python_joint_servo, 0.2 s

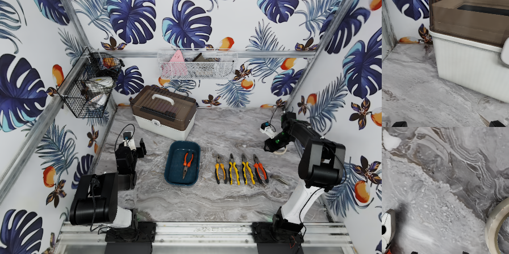R joints -12 108 79 -51 -12 -38, 384 -353 67, 19 16 -97, 46 -89 -6, 34. L joints 6 83 18 53 0 0, 379 338 134, 97 9 -23, 10 -100 0, 63. Camera -134 61 882, 63 0 -78, 0 -100 1
right.servo_j([-0.206, 1.891, 1.376, -0.887, -0.201, -0.664])
right.gripper.move(0.034)
left.servo_j([0.099, 1.449, 0.306, 0.920, -0.005, -0.006])
left.gripper.move(0.063)

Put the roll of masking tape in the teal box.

right.servo_j([-0.265, 1.938, 1.423, -0.809, -0.147, -0.496])
left.gripper.move(0.064)
